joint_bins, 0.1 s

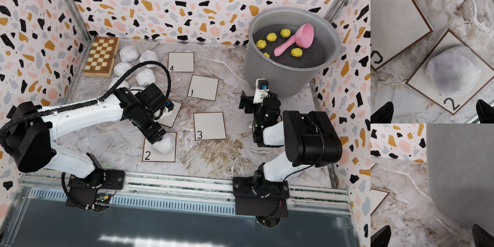R joints 1 89 13 60 0 -4, 365 -293 105, 96 2 -27, 5 -100 8, 92. L joints -47 81 52 -50 1 1, 181 105 92, 12 -16 -98, -75 -67 1, 91. Camera -169 -36 844, 45 2 -89, 5 -100 0

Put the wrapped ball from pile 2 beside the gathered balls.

128 128 128 128 128 128 255 124 128 128 128 128 127 255
